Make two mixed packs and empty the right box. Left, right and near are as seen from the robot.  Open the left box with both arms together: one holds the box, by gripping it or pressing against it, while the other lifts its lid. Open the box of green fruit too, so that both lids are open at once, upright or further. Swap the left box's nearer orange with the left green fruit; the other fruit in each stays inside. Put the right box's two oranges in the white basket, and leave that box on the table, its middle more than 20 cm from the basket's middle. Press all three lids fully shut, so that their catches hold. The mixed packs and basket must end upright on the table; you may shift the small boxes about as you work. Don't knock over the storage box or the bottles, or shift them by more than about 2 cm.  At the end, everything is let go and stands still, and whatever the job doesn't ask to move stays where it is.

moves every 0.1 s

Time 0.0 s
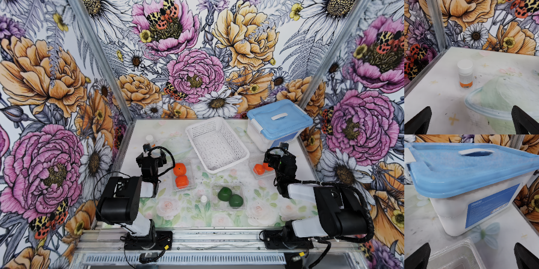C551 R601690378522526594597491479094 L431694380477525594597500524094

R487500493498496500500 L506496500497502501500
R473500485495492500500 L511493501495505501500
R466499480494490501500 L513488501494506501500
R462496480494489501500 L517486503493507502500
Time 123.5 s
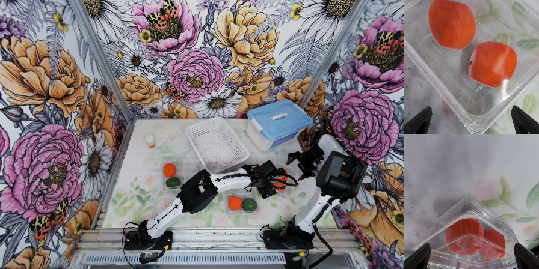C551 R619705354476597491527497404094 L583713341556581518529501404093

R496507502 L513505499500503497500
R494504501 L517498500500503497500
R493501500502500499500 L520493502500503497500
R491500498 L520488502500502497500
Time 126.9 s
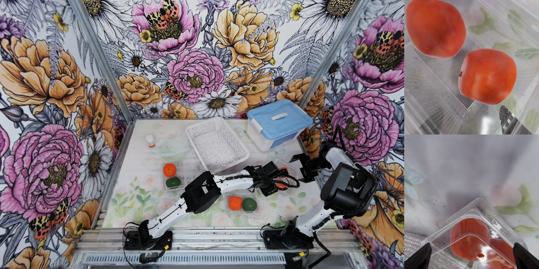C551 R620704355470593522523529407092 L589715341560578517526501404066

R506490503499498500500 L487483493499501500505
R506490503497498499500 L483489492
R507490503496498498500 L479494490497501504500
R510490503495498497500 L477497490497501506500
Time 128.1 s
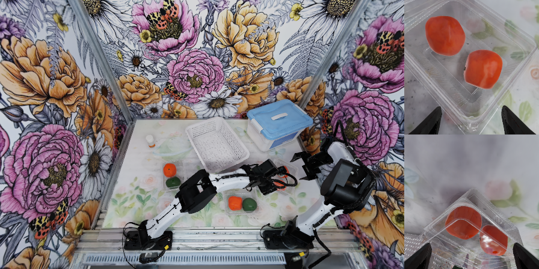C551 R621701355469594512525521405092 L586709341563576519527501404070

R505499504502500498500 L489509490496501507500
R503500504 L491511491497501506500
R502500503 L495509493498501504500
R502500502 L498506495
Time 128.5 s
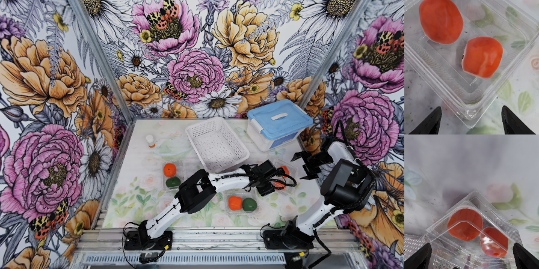C551 R622701356470595513526521406092 L583711340558579517527500404070

L500502498
hold
hold
L502499500
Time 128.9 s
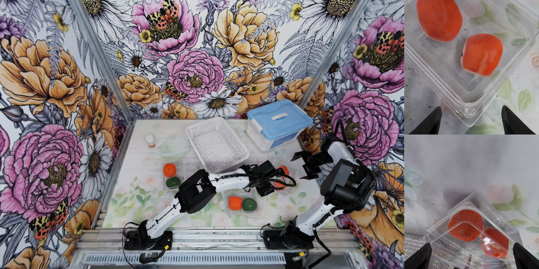C551 R622700356471595514526522406092 L582711340558580516527500404070

L502499500
L502499500
L502499500
L502499500
L502499500
L502499500
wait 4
R491493497499495494500 L494494495
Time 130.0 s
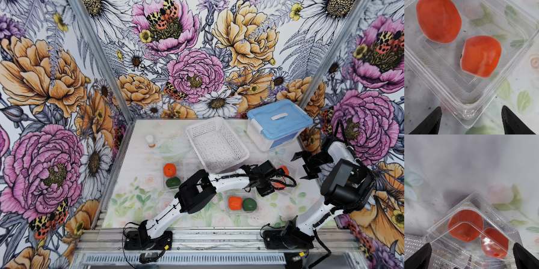C551 R622701356471595514526521406092 L583711339559579516527500404070

R482487494499490487500 L488488488500501500500
R477480496499486481500 L482482482500502500500
R473474499499484478500 L483473481501503498500
R476478496497486477500 L484471481502503496500
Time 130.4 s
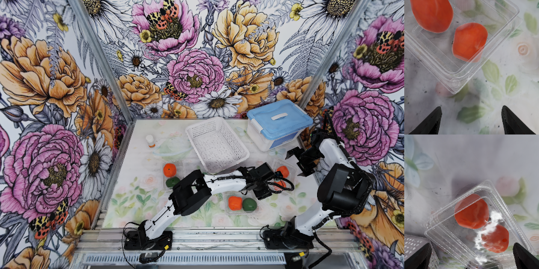C551 R614695357485598511544516412092 L577707334558580515525500403070

R480483494495488476500 L483474482503503497500
R482485492495488476496 L481480481502503498500
R484484492496489475500 L481482482502502499500
R485487491496488475495 L479484482
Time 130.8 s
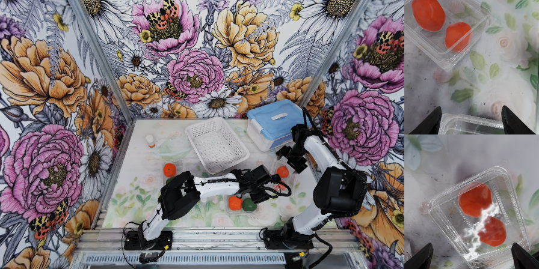C551 R606693357505600504560500420088 L571701327560579514521501402070

R486491491495488474500 L478485482501501499500
R487494490495488474500 L476487481500500500500
R488495489496488474500 L474489481499499501500
R490499490496488473494 L474491480
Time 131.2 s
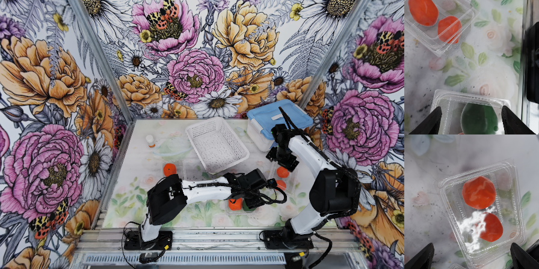C551 R598692356527596504571483431085 L563696320561578512518501402070

R491503491495488473494 L472493479498497502500
R492507493495488472500 L472494480499497502500
R492508496496488472500 L472494481499497502500
R493508500496487472500 L480497490500497502500
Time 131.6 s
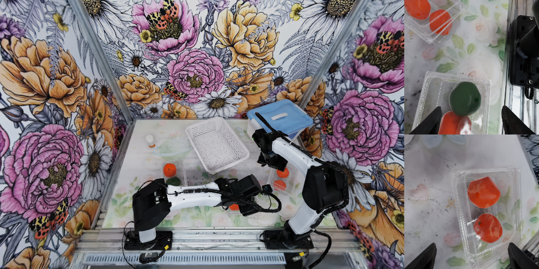C551 R591694356547588506575464444081 L556692312562578510517500401070

R494508502496487472500 L488500498500496502500
R496509504496487472500 L494504503500496502500
R498507506496487472500 L495507504500496503500
R502500505498491479500 L495507503500497503500
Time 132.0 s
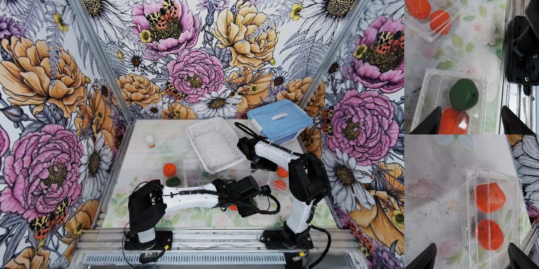C551 R587700358565575509571444458081 L555691311562578511518500402070

R505497505497491479500 L496506503500497503500
R507495504496489478500 L496506503500497503500
R509495500497491481500 L496506503499497503500
R511494496497493486500 L496506502499498502500
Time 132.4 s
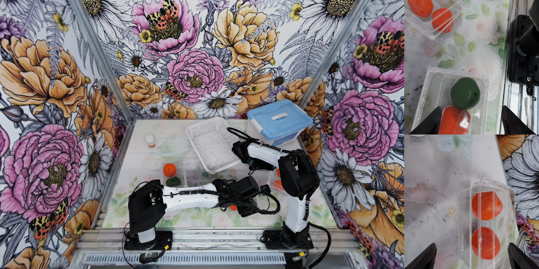C551 R587701360574566512565433465081 L554691312561578512520500402070

R513492492498496491500 L498505501
R514493490498497492500 L499504501
R513492490499497494500 L499503500
R513491492501497495500 L499503500
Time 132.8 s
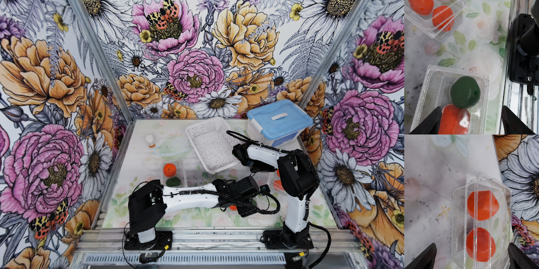C551 R589702358577563511563429468081 L554692312561579512520500402070

R510489494502498496500 L500503500
R508489497502498497500 L500503500
R506490498502498497500 L500503500
R506491498501498497500 L500502500
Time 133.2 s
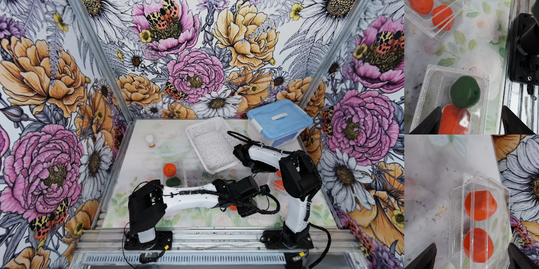C551 R590702357577563512563429468081 L554692312560579512520500402070

R507490497501498496500 L500502500
R507490497501499496500
R506492497501499497500
R504495498
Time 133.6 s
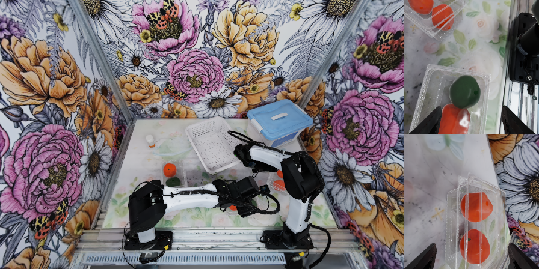C551 R591700357578561514562429468081 L553692311560579512520500402070

R503497497
R501499498
R501500498
hold
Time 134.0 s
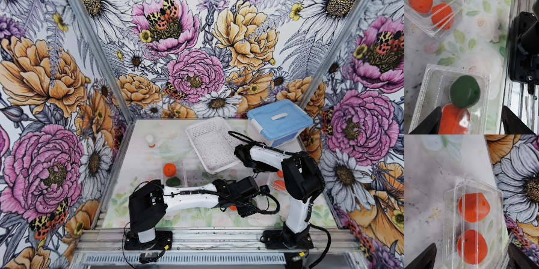C551 R592699357579560514561428468081 L553693311560579512520500402070

hold
hold
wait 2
R508501496 L493499495501500497505
R517501492 L485499491502500495505
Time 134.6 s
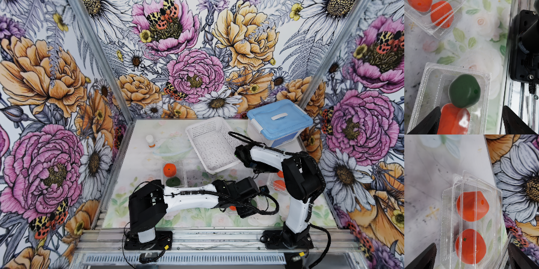C551 R593700355579560513561427469081 L552695311559580512520499402073

R525501496 L478496488503500492511
R527499505503499501500 L482481487504500486509
R517492512504498501500 L488471489505500482513
R507486514504497501500 L490470490506499481509
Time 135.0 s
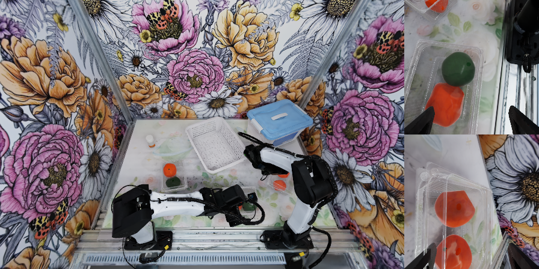C551 R602699353579560510560426469081 L542697306563577512519500402089

R503475511504497501500 L489475491505499482507
R505466507504498501500 L487478490505499483500
R510460502504499501500 L486479490504498483500
R514459498 L486478490504498483500
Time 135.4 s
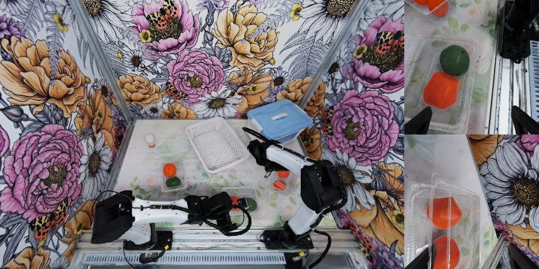C551 R605690354578561513561428467081 L534697301571569514519501402093

R509482498499498499500 L494479494503498487500
R504505500496498498500 L501481499502498490500
R500525502496498499500 L506483503502498493500
R500536502 L505486502501498494500
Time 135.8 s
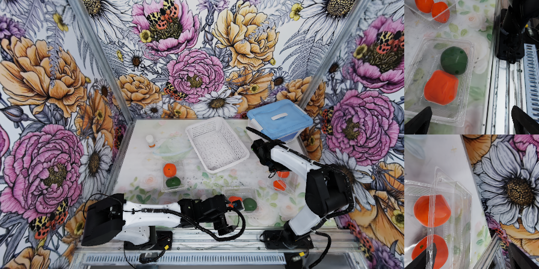C551 R607689351579560512561426471081 L533695300575565516519502402093

R504516503501499500500 L503487502501499495500
R508491505505500502500 L503488501501499495500
R512470505507500502500 L503488501501499496500
R509472505507499502500 L503489501501499496500
